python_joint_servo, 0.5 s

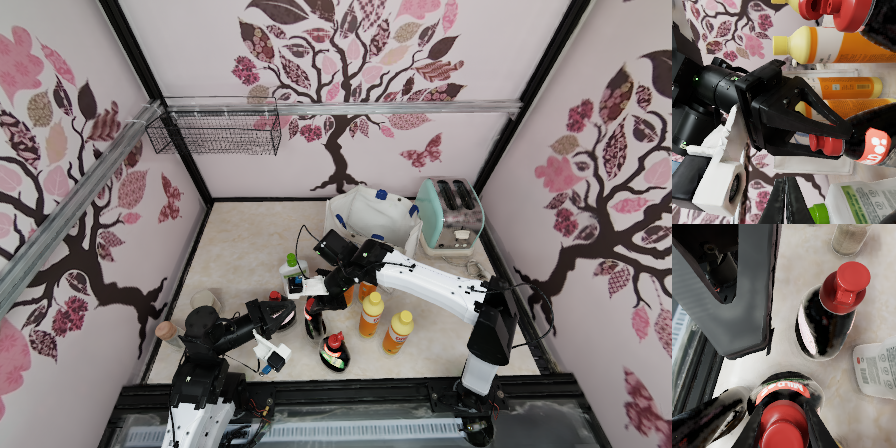R joints 55 105 94 -53 -28 -41, 186 100 185, -16 59 -79, 97 22 -3, 28. L joints -4 16 20 -12 54 96, 161 151 237, 50 -86 -9, -5 8 -100, 0. Camera -107 49 856, 64 -2 -76, -3 -100 0
right.servo_j([0.960, 1.830, 1.637, -0.919, -0.484, -0.708])
right.gripper.move(0.028)
left.servo_j([-0.078, 0.272, 0.342, -0.218, 0.949, 1.682])
left.gripper.move(0.000)

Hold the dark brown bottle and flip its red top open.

right.servo_j([0.965, 1.788, 1.642, -0.901, -0.501, -0.682])
right.gripper.move(0.000)
